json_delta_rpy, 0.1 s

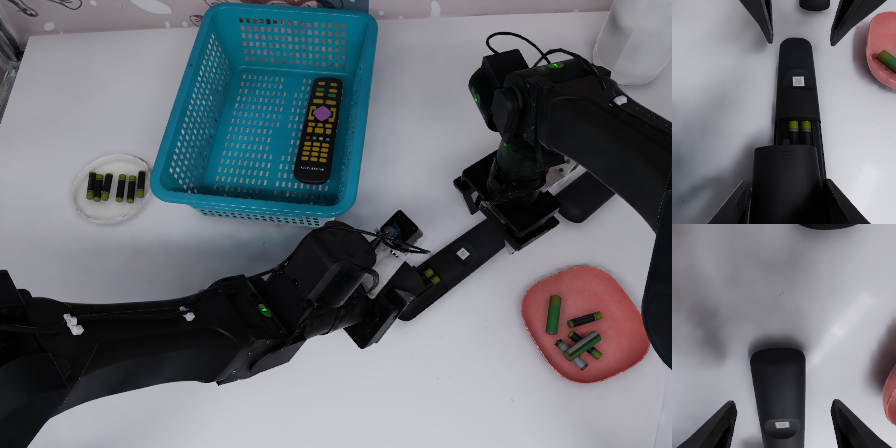R 372 -187 48, -4 1 -100, -81 -59 3, 67. L 286 -51 53, 46 -58 -67, -76 -64 3, 48. Camera 10 -15 724, 47 4 -88, 3 -100 -3

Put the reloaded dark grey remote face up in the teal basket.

{"right": {"position": {"x": -0.5, "y": 0.5, "z": -0.2}, "rotation": {"roll": -0.1, "pitch": 0.0, "yaw": 0.2}, "grip": 0.83}, "left": {"position": {"x": -0.3, "y": 0.4, "z": -5.0}, "rotation": {"roll": 0.1, "pitch": 0.1, "yaw": -0.1}, "grip": 0.43}}
